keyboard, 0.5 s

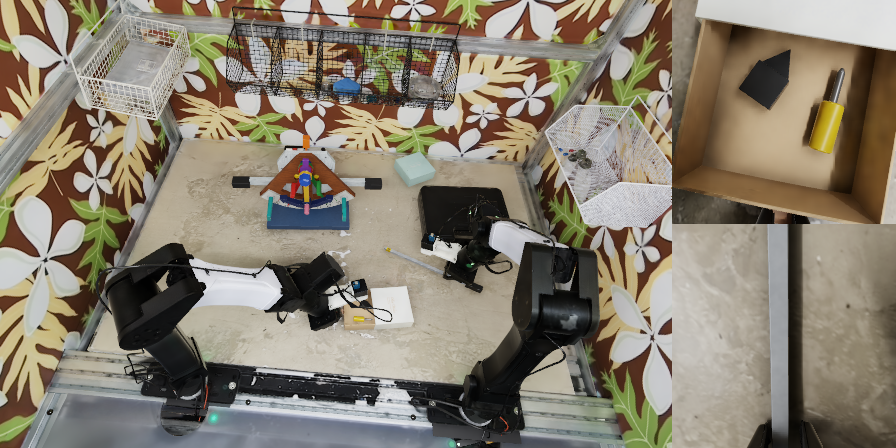R 315 861 448, -21 97 11, 46 0 89, 19. L 26 858 337, 49 87 10, 23 -1 -97, 11. Camera 876, 2 82 57, 100 -3 0

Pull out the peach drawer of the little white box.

R> d6 r32 s3 L> a21 s2 x2
